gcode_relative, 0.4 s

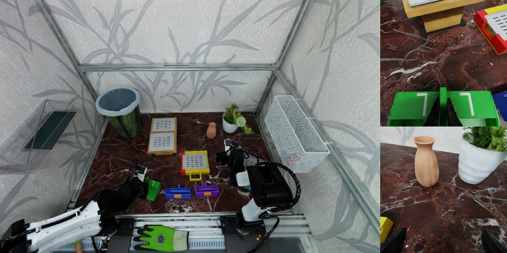R 376 -272 76, 90 7 -42, 12 -99 7, 91. L 190 166 82, 71 -23 -66, -29 -96 2, 8. Camera -116 -58 893, 64 -1 -77, -1 -100 0

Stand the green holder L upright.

T2 G91 G1 X-3.5 Y0.6 Z16.3 A1.4 B12.1 C1.5 S0.0
